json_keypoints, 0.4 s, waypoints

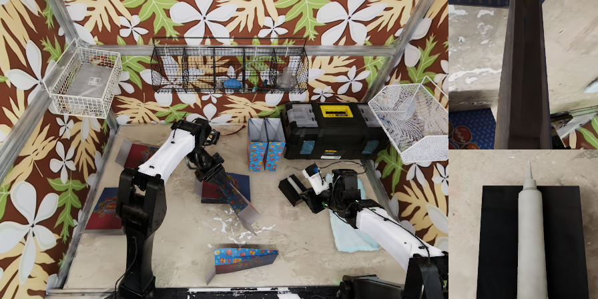R 317 -230 93, 60 32 -74, 47 -88 -1, 37. L 327 59 156, -28 -60 -75, 51 -75 41, 23. Camera -107 68 878, 62 -1 -78, -1 -100 0
{"right": {"points": [245.8, -269.2, 181.2, 303.9, -205.3, 93.2, 330.5, -255.5, 92.7]}, "left": {"points": [360.7, 131.5, 245.9, 338.4, 43.1, 164.8, 316.1, 75.8, 147.0]}}

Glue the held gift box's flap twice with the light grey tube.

{"right": {"points": [280.9, -257.3, 166.5, 340.0, -191.2, 81.0, 367.3, -240.2, 80.4]}, "left": {"points": [360.7, 131.6, 245.7, 337.6, 44.5, 164.1, 317.0, 74.5, 147.7]}}
